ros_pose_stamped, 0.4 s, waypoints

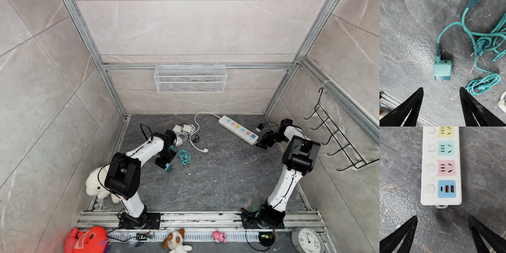R 463 -434 45, 37 37 -85, 71 -71 0, 92. L 283 191 76, -2 0 -100, 86 -51 -2, 64. Camera -112 57 897, 64 0 -77, 0 -100 0
right_pose: {position: {x: 0.4626, y: -0.4335, z: 0.0446}, orientation: {x: -0.889, y: -0.369, z: -0.249, w: 0.103}}
right_gripper: {position: 0.0916}
left_pose: {position: {x: 0.2828, y: 0.1907, z: 0.0763}, orientation: {x: -0.870, y: -0.494, z: 0.007, w: 0.006}}
left_gripper: {position: 0.0637}

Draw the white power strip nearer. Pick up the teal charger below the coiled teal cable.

right_pose: {position: {x: 0.4871, y: -0.4033, z: 0.0255}, orientation: {x: -0.889, y: -0.369, z: -0.250, w: 0.105}}
left_pose: {position: {x: 0.2807, y: 0.1855, z: 0.0279}, orientation: {x: -0.871, y: -0.491, z: 0.006, w: 0.007}}
left_gripper: {position: 0.0640}
